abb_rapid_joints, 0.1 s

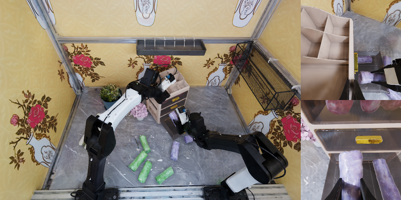R joints 28 89 34 26 -1 0, 367 -107 115, 76 42 -49, 49 -87 0, 26. L joints -33 117 113 -39 22 19, 432 -48 259, 38 -68 -63, -88 -48 0, 8. Camera -140 63 885, 65 -2 -76, -2 -100 1
T_ROB_R: MoveAbsJ [28.2,88.9,34.2,25.8,-1.4,0.3], vmax, fine, tool0;
T_ROB_R: g_MoveTo 25.7;
T_ROB_L: MoveAbsJ [-32.6,116.7,112.5,-38.6,21.9,18.5], vmax, fine, tool0;
T_ROB_L: g_MoveTo 8.0;

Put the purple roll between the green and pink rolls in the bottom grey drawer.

T_ROB_R: MoveAbsJ [25.3,91.0,43.3,8.5,-4.5,-2.2], vmax, fine, tool0;
T_ROB_R: g_MoveTo 0.0;
T_ROB_L: MoveAbsJ [-32.6,117.2,112.5,-37.3,19.9,16.7], vmax, fine, tool0;
T_ROB_L: g_MoveTo 0.0;
